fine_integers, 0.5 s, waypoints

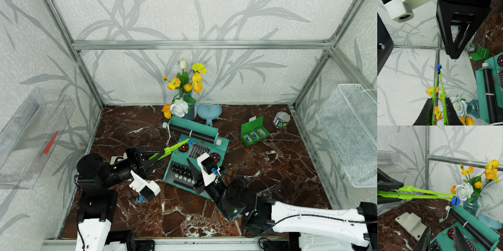R 212 60 323, 82 57 2, 57 -82 8, 30. L 215 161 347, 44 -90 0, -5 -3 -100, 17. Camera -79 74 873, 61 0 -79, 0 -100 0
21184,6044,32330,-18587,-6611,-19420,3037,21493,16060,34681,-5193,19714,-20041,1728

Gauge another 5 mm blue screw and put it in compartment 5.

21093,4972,35883,-17809,-5408,-19826,3100,20366,15874,35998,-4441,19522,-20014,1358
